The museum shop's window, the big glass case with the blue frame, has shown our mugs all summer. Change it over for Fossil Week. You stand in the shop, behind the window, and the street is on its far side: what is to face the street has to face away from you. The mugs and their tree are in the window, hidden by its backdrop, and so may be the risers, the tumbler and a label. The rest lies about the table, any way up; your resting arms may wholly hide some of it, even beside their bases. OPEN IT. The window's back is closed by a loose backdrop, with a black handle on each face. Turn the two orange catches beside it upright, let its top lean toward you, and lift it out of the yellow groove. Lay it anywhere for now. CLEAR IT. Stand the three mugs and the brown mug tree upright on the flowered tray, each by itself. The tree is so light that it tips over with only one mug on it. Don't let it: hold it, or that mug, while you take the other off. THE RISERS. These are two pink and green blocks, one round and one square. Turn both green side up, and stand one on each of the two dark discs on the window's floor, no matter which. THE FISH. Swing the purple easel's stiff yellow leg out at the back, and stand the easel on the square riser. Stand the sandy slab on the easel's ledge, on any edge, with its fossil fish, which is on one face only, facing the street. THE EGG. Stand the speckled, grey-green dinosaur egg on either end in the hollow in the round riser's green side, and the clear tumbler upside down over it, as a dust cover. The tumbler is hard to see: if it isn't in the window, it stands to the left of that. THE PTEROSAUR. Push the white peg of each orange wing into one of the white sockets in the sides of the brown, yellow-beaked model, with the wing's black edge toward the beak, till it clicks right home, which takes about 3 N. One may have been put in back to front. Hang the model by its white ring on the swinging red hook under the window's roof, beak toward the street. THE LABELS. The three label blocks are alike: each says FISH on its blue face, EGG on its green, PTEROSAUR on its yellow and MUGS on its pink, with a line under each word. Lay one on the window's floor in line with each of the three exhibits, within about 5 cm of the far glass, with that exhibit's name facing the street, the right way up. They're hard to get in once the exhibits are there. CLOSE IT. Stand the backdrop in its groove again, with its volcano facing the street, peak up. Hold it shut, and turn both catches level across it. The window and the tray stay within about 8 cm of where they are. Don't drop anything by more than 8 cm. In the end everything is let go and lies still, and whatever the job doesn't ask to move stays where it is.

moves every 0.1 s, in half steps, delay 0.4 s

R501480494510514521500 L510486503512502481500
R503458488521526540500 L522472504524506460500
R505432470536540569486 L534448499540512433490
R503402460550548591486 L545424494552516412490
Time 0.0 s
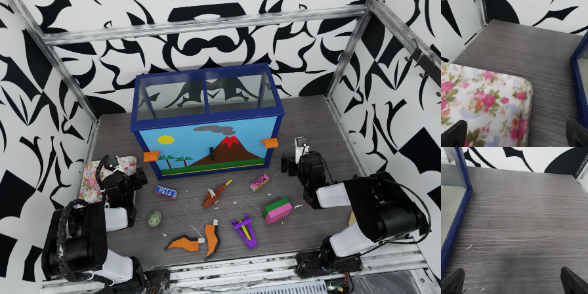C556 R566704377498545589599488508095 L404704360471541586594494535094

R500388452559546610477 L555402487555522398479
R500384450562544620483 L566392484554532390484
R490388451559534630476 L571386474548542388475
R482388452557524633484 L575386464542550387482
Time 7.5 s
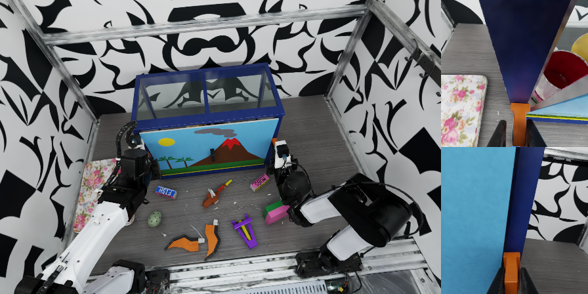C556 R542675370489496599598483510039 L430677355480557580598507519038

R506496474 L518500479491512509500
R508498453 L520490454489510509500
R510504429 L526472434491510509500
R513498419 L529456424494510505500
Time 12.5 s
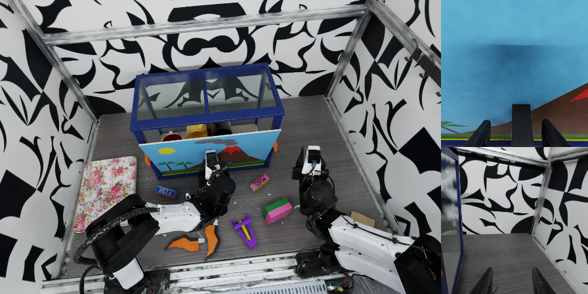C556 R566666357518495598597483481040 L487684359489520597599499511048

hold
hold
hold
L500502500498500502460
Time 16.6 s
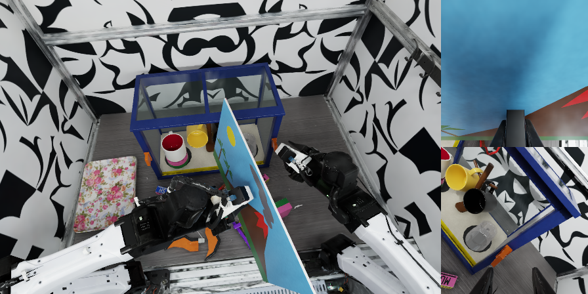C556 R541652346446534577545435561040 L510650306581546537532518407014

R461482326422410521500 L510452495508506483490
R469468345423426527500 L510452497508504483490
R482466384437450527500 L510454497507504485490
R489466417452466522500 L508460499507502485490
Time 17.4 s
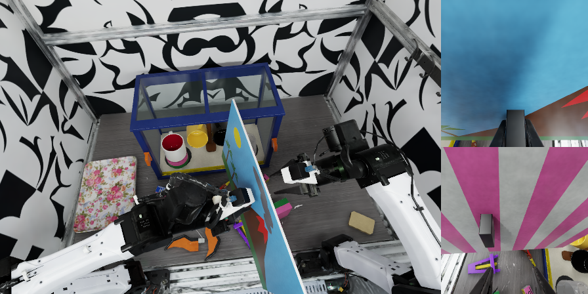C556 R528641312412547492478475594040 L512647304585543532527517405014

R500494476486494505500 L498504500
R502494476486496505500 L498506502
R502496480488496505500 L498506502
R501498486492498503500 L498506502
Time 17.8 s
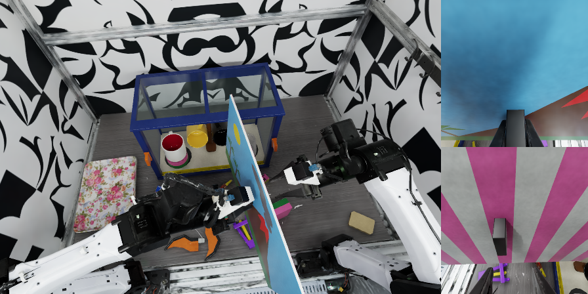C556 R528639310411544487475478594040 L512644303587538531526517405014

R501500494 L498506500
L498506500
L498506500
L498506500
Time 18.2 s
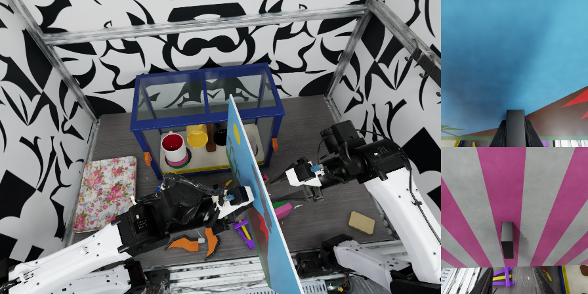C556 R528638307410541483474482595040 L512644303587538531527517405014

L500506500
L500506500
L500506500
L500506500
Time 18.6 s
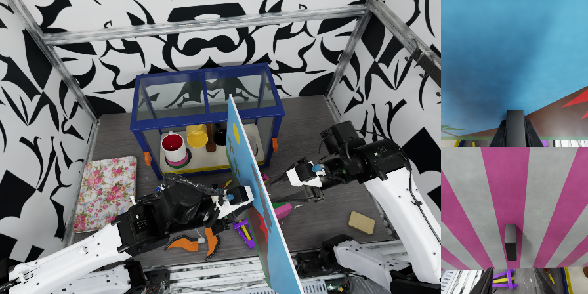C556 R528638307410541483474483595040 L512644304587538531527517405014

L500506500
L500506500
L500506500
L500506500
L500506500
R490500505502502500500 L500506500
R479502508502504498500 L500506500
R463504505 L500506500
R452508502502506498500 L500504500
R450512500500506496500
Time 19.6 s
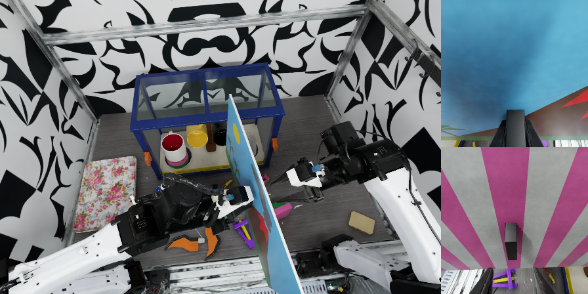C556 R528639307410540483474482595040 L512644304587538531527517405014

R452514502502506496500
R461508507502506496500
R471508508502504496500
R483502513504506496500
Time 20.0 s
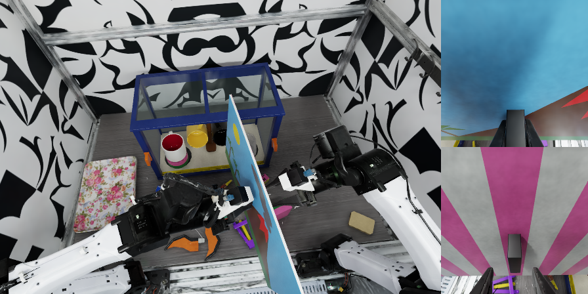C556 R522641304411541481472483594040 L512644303587539531527517405014

R489500511504506498500
R491502511502506498500
R493502509
R495500508
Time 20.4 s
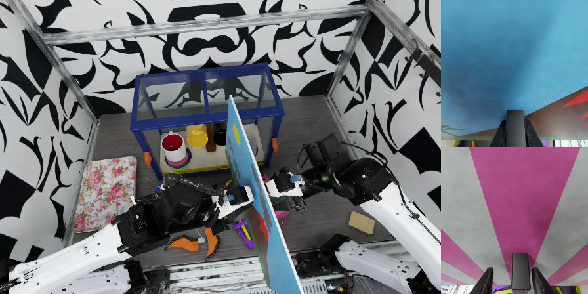C556 R518642302412542480471484594040 L512644303587539531527517405014

R495500506
R496500504
R498500504
hold
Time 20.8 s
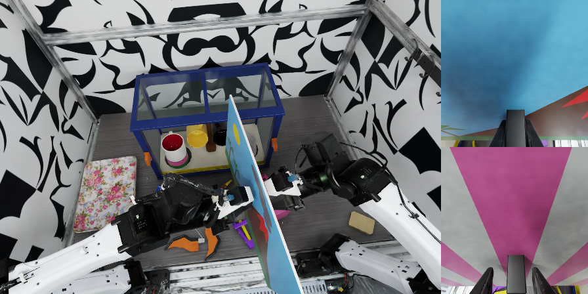C556 R517643303411543481472484595040 L512644303587539531527517405014

hold
hold
R500500500500500500460
R500500500500500500460
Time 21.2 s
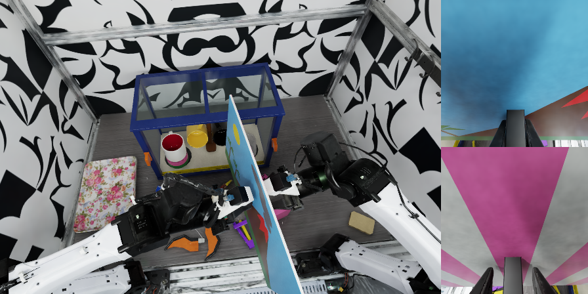C556 R517643304412543483473483595040 L512644303587539531527517405014

R500500500500498500483
R500500500500498500487
R500498500500498500487
R500500498500498500487
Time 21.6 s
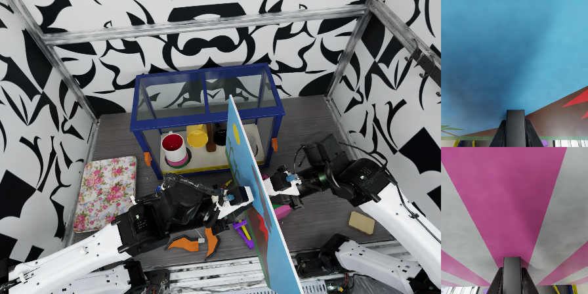C556 R517643304411543483473483595014 L512644303587539531527517405014

R500498498
hold
hold
hold
R500496496
R500496496
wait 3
L500502500500500500528
L500502500500500500528
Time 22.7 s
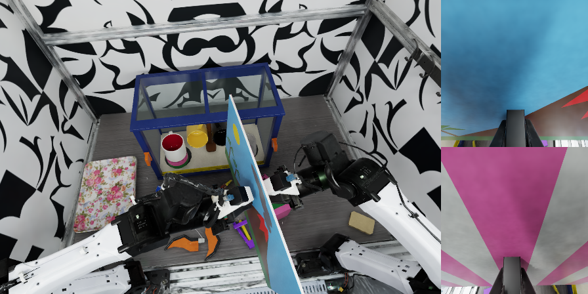C556 R517643304412543483473483595014 L512644304587539532527517405014

L500502500500500502521
R498494502 L498504500
R498492502 L498504500
R498492502 L498504500
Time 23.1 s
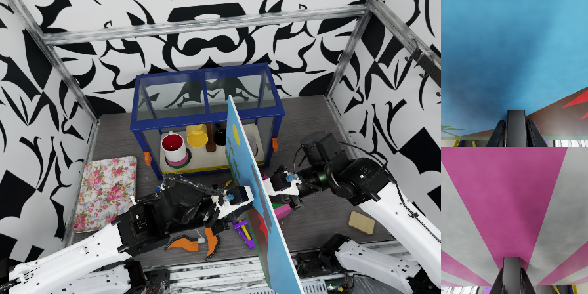C556 R517643304412544482472484595014 L512644304587538532527517405040

R498492504 L486500495
R498492502 L477496490
R498494502 L461486485
R498496500 L447476481
L449474482
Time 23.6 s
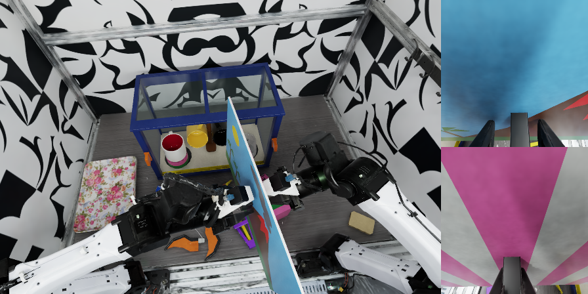C556 R517643304412544482472484595014 L512644304587539532527517405040

L459480484
L456508500495496508500
L446534515491492515500
R510504503490512495490 L414554537484480521500
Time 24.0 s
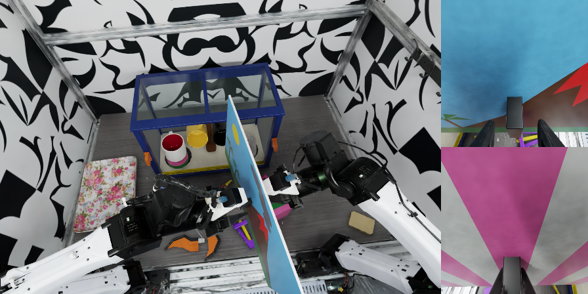C556 R516643304412543483472482594014 L507641302586538533528518406040

R520506506483522490490 L390568547480472524500
R535512511471540481490 L369576557474462524500
R549522516460554474490 L360586558470456523500
R560530525454566470490 L357590556466450521500
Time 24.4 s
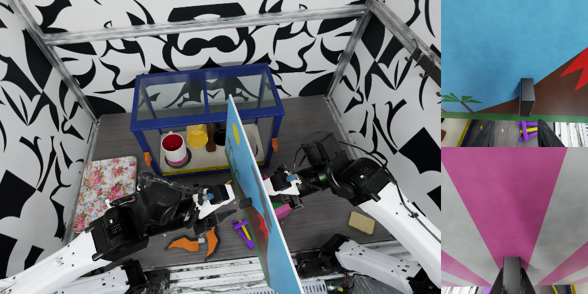C556 R517642304411543483473483595014 L499642306583542537533517407040

R564532530452570470490 L357588552466448517500
R567532532456574472490 L356584546467446511500
R567530534458574474490 L356578542467446507500
R571528538464576477490 L371570531470452503500
